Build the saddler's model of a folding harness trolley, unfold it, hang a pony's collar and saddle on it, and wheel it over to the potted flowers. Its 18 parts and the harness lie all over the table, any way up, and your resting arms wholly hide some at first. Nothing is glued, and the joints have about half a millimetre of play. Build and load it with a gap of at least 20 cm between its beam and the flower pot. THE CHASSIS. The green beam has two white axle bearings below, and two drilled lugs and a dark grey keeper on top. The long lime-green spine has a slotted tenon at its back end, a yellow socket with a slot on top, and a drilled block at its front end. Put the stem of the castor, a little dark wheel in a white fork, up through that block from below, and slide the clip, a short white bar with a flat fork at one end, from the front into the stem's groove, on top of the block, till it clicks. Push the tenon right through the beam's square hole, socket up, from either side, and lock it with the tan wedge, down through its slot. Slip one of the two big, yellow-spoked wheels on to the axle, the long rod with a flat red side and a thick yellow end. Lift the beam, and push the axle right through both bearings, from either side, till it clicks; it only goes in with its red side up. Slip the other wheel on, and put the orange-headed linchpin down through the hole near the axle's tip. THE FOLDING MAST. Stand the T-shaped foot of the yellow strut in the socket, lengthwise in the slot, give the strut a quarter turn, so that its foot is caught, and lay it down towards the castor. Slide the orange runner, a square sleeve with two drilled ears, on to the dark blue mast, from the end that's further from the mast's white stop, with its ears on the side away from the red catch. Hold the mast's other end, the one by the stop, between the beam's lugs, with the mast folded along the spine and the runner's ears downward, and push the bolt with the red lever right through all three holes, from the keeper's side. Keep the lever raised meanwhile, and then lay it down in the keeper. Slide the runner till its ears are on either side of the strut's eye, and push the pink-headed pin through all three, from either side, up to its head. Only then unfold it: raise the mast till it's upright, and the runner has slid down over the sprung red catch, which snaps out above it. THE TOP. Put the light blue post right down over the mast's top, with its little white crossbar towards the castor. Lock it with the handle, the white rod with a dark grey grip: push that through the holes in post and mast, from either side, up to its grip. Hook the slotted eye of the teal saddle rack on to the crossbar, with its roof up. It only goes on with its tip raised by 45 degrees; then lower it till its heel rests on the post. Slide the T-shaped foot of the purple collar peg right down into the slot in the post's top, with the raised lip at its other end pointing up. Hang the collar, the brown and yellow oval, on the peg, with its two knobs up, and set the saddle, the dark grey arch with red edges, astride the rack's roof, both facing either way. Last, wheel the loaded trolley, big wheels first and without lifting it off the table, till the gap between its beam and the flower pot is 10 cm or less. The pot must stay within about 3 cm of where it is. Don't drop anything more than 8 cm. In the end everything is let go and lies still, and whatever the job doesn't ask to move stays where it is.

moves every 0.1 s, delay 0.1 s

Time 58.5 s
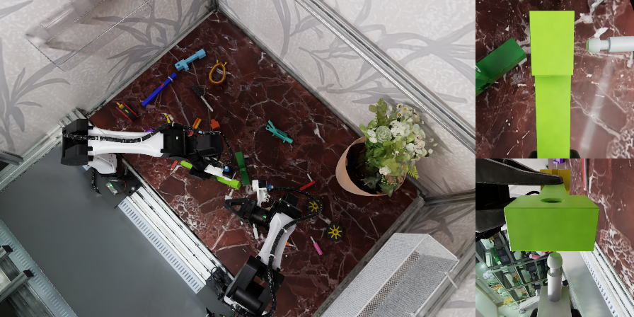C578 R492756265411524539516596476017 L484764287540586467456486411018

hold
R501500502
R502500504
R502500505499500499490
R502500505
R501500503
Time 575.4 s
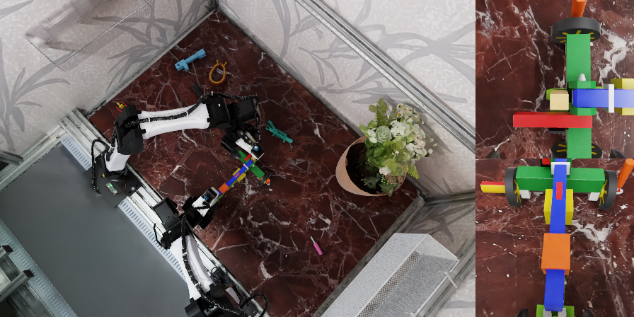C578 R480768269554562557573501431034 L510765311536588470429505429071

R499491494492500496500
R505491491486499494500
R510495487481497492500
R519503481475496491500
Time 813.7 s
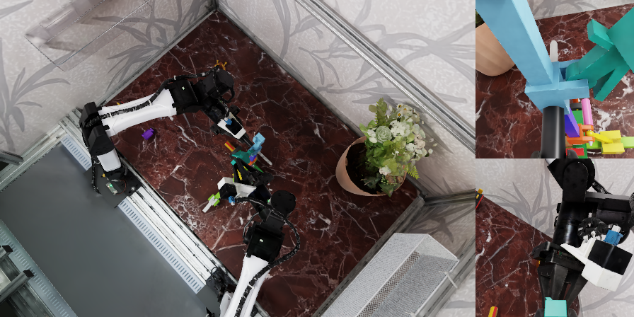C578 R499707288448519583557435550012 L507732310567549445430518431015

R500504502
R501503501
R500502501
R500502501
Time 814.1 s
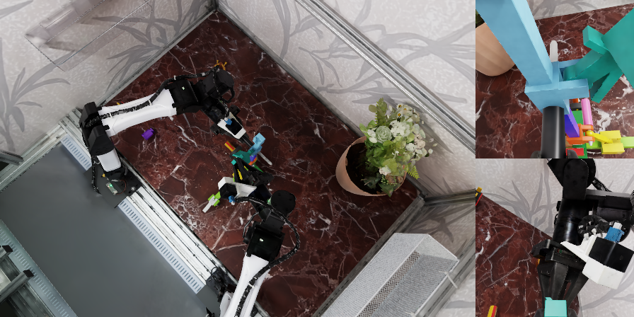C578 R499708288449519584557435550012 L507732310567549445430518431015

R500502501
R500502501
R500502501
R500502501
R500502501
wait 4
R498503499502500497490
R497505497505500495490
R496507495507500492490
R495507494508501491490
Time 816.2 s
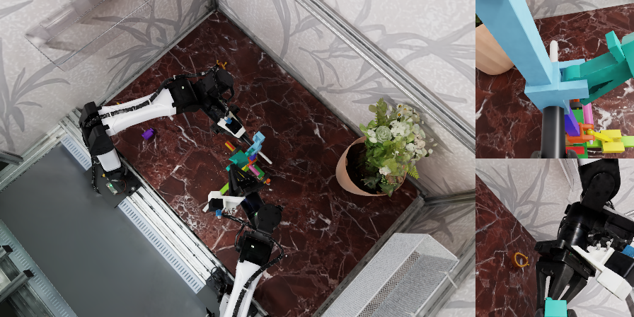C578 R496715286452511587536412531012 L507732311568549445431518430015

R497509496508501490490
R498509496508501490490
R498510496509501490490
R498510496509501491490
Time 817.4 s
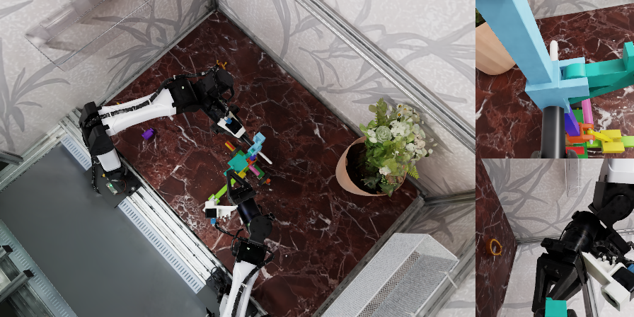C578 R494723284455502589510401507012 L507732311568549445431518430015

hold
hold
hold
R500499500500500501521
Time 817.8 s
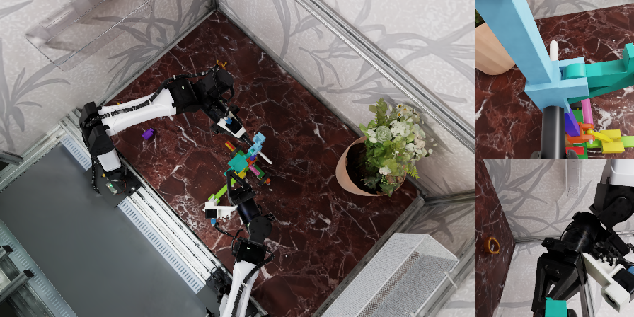C578 R494723284455502589508401506012 L507732311568549445431518430015

R500499500500500501521
R500499500500500501518
R500498499
R500497499
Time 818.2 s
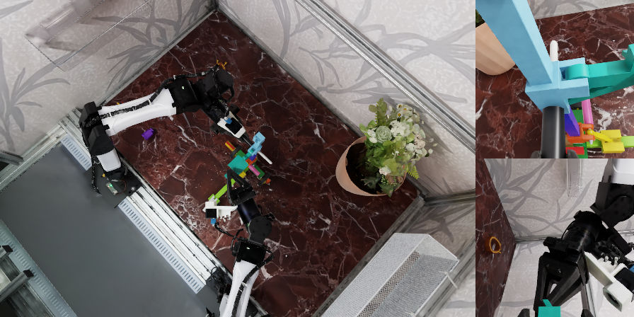C578 R494724284455502589509401507032 L507732311568549445431518430015

R499497499
R499497499
R499497499
R502498495
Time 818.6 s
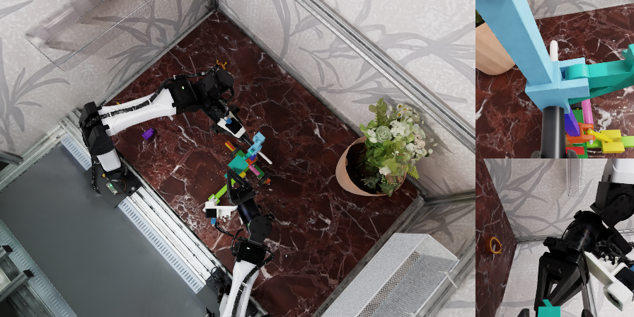C578 R494724284455502589509401507032 L507732311568549445431518430015

R505498491
R504498492
R505496490
R503496490
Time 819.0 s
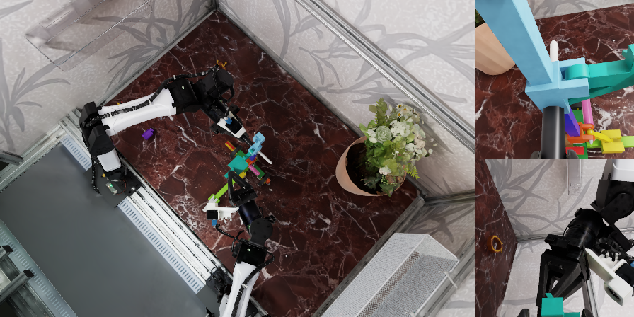C578 R495724283455502590510401507032 L507732311568549445431518430015

R504498489
R503498489501499499500
R504499489
R504499489
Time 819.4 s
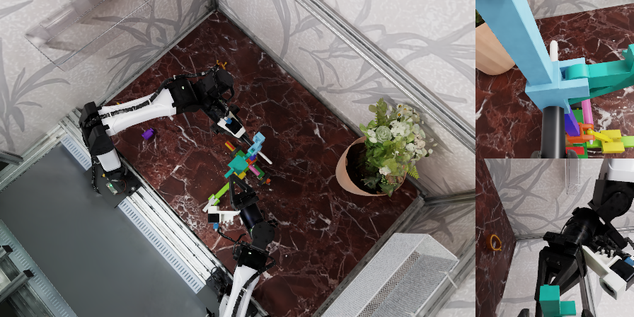C578 R496724280456501590510401506032 L507732311568549445431518430015

R503498491
R500499493
R499499495
R500499496
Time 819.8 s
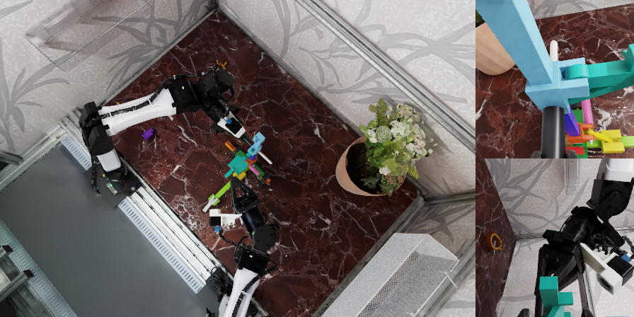C578 R497724278456501590510401506032 L507732311568549445431518430015

R500499497
R500499497
R500499498
hold
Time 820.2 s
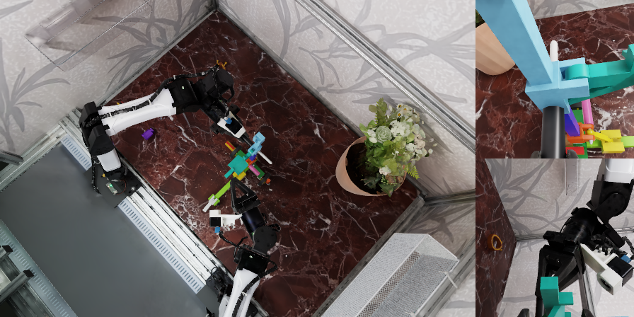C578 R497724278455501589510401506032 L507732311568549445431518430015

hold
hold
hold
L500500500500499500521
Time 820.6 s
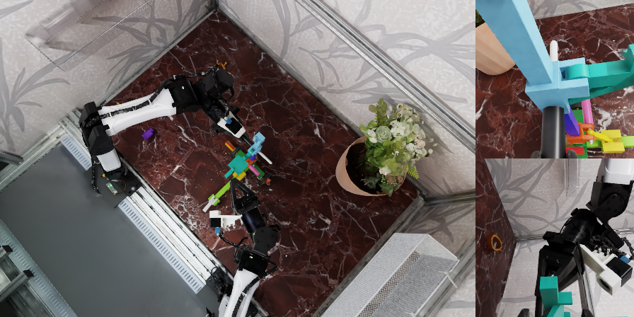C578 R497723278455501589509401506032 L507732311568549445431518430015

L500500500500499500521
L500500500500499500518
hold
L499502499
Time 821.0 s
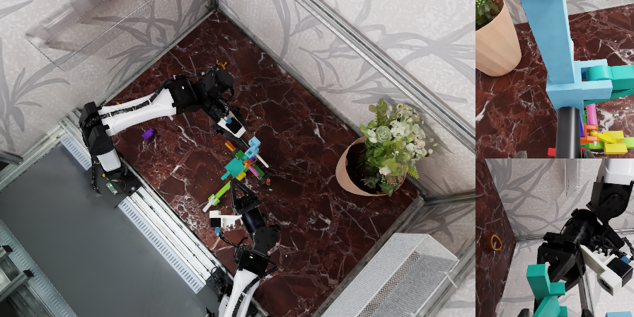C578 R497724278455501589509401506032 L508732311568549445431519430035

L498502499
L498502499
hold
L496496502
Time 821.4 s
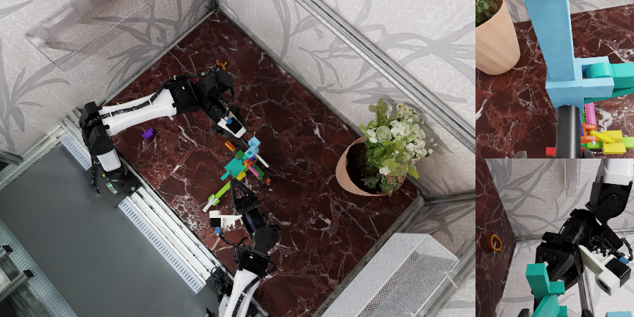C578 R497724278455501589509401506032 L508733311568549445431518430035

L493493505501501500500
L490491507
L488488507
L487485509
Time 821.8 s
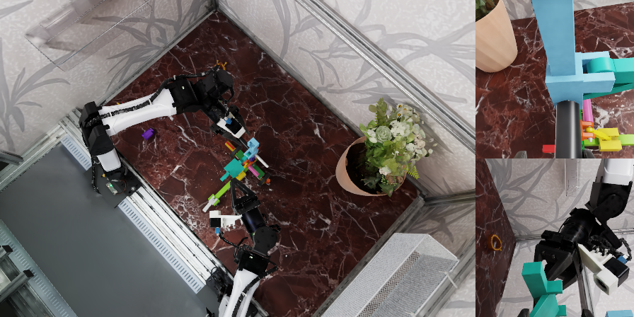C578 R497724278455501589509401506032 L506733311567550445430516430035

L487483509
L487482506500500499500
L488481504499498501500
L483483504499493505500
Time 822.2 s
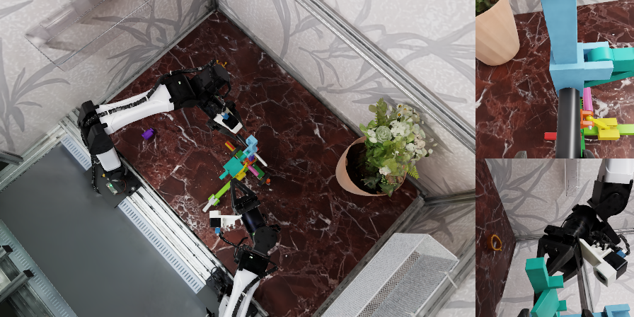C578 R497724278455501589509401506032 L504732314567552447431515429035

L479487506498489509500
L470494510498484513500
L464504512497481517500
L459516513495479520515
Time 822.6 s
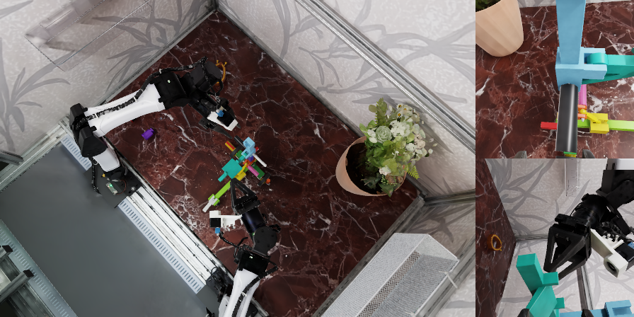C578 R497724278455501589509401506032 L498728315568555453438511423035

L457521513495478521515
L456525513495478521508
L455525513496478520500
L466518511497484515500
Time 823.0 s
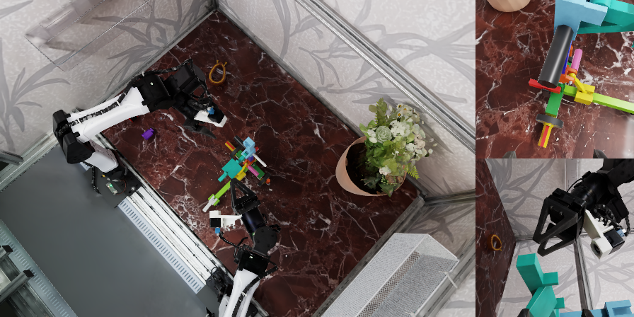C578 R497724278455501589509401506032 L486733318566566464454498411049

L466518511497484515500
L464520511497484515500
L467520508497486514500
L464520508497485514500
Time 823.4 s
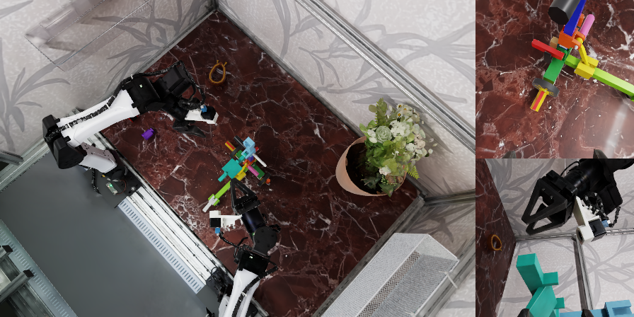C578 R497724278455501589509401506032 L476739321562574472469490405049

L462521508497484514500
L465520508497486513500
L463520508497485514500
L462521508497484514500
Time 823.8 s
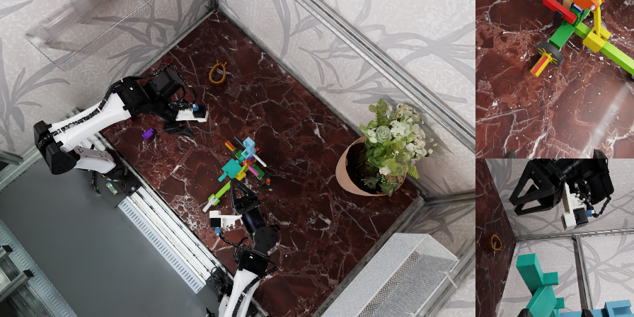C578 R497724278455501589509401506032 L466744323556580479484486402049

L464521506497486513500
L462522506498485514500
L461523507498485514500
L464521506498486513500
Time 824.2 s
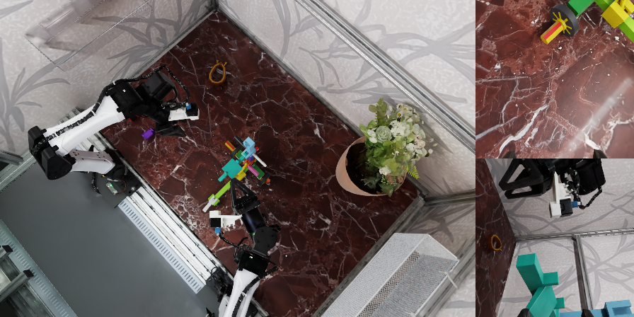C578 R497724278455501589509401506032 L456750326550585485500483401049

L461522506497485514500
L460523506497484514500
L463521505497486513500
L461522505497485514500
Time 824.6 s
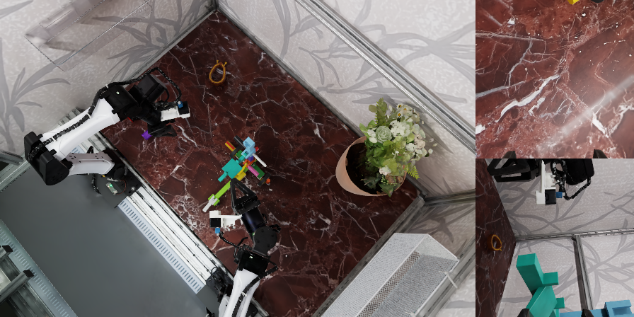C578 R497724278455501589509401506032 L446757328542590491517482403049

L460523505498485515500
L463521503498486514500
L462523503498486515500
L460523504498484515500
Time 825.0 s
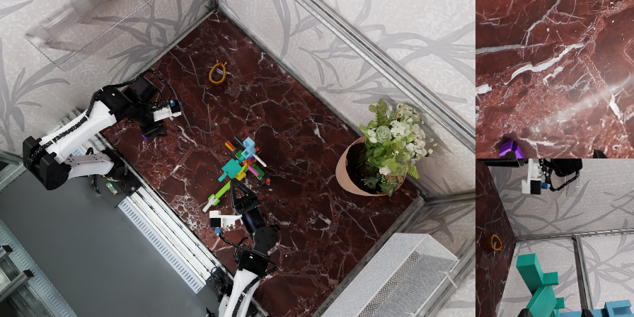C578 R497724278455501589509401506032 L436763330532595495533484407049

L465520503498486513500
L466519503498486514500
L469517502498487513500
L469518502498487513500
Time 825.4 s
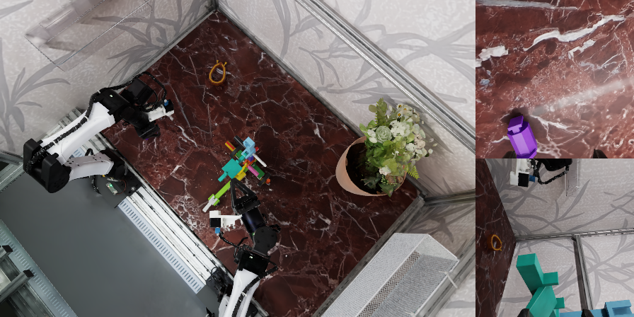C578 R497724278455501589509401506032 L427770331522597498547488413049

L476513501498490510500
L480511501499491510500
L483510501499492509500
L482511501499491509500
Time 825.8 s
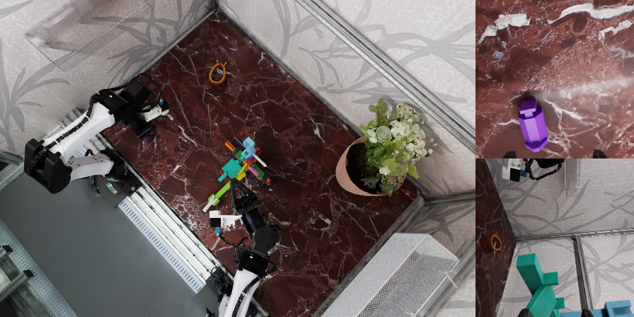C578 R497724278455501589509401506032 L421773332514599500557492418049

L483510500499492509500
L484509501499493508500
L486508500498494508500
L487509500498492509500
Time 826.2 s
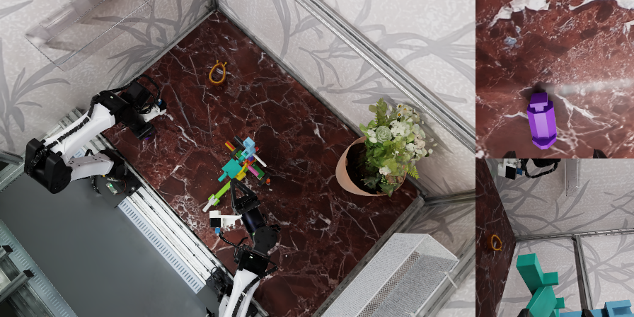C578 R497724278455501589509401506032 L418776333509600501562495422049

L487510499498491510500
L489509498498492509500
L490506497498495507500
L492504497498497506500
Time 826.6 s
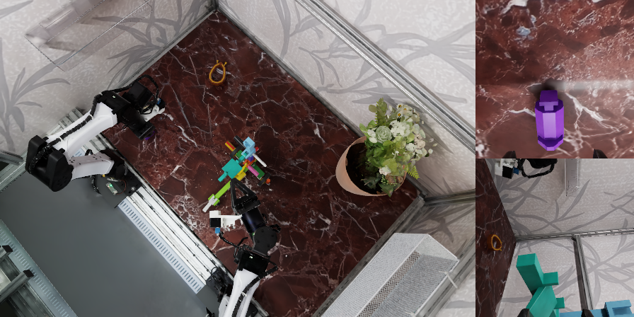C578 R497724278455501589509401506032 L416778333504600502568498427049

L493503497498499505500
L493503496497499505500
L493503496497500504500
L494503496497500504500
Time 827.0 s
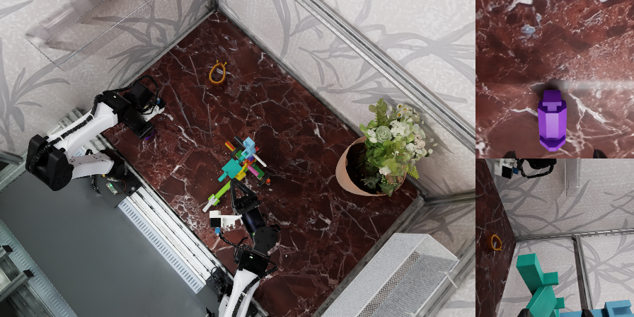C578 R497724278455501589509401506032 L416778334502600502570500428049

L495501497498500503500
L496501497
L497500498
hold
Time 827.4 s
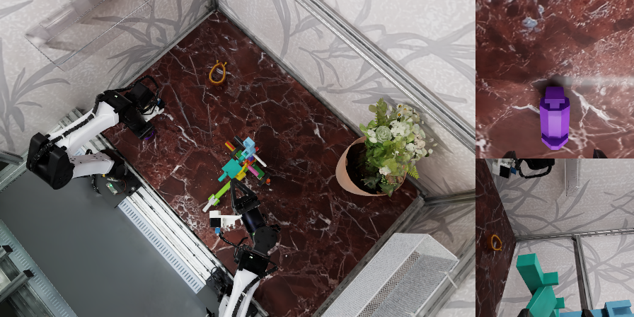C578 R497724278455501589509401506032 L415779333500600500570500428049

hold
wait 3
L502504500
L502507500
L502511501
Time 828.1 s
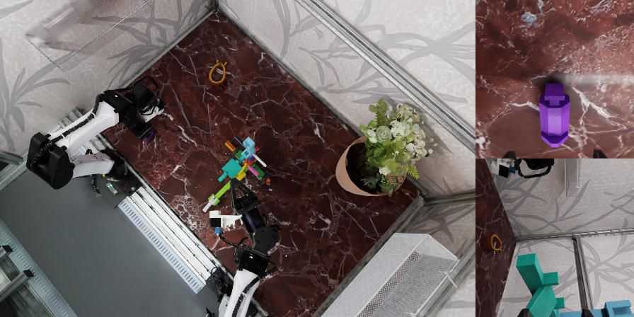C578 R497724278455501589509401506032 L414779333499600499570500428049

L503512502
L504512504
L505512505
L505512505
